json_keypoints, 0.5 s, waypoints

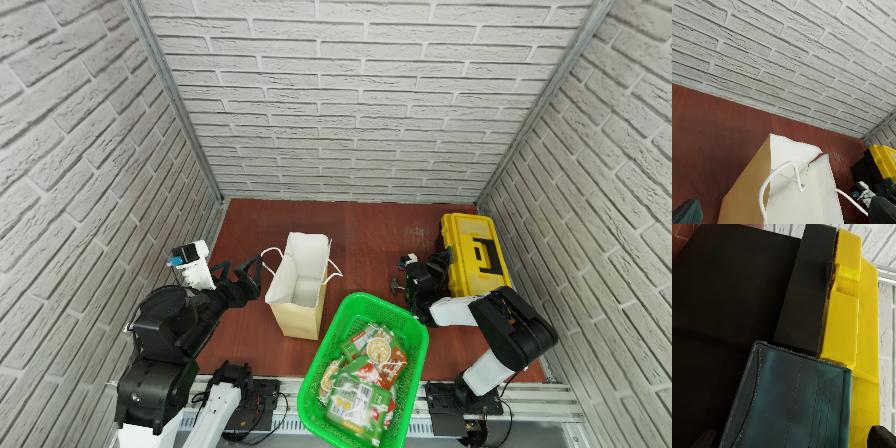R 357 -298 129, 71 -69 -13, 25 8 97, 74. L 188 255 391, 94 -25 -21, -13 -87 47, 88. Camera -99 60 890, 63 0 -78, 2 -100 2
{"right": {"points": [271.8, -214.2, 144.1, 345.1, -301.3, 83.7, 368.4, -293.9, 174.4]}, "left": {"points": [74.5, 285.7, 416.6, 180.9, 208.2, 417.0, 194.7, 302.6, 365.6]}}

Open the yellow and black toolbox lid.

{"right": {"points": [275.4, -197.0, 146.4, 349.3, -284.3, 89.9, 369.9, -278.1, 173.5]}, "left": {"points": [74.5, 285.7, 416.6, 180.9, 208.2, 417.1, 194.7, 302.6, 365.6]}}
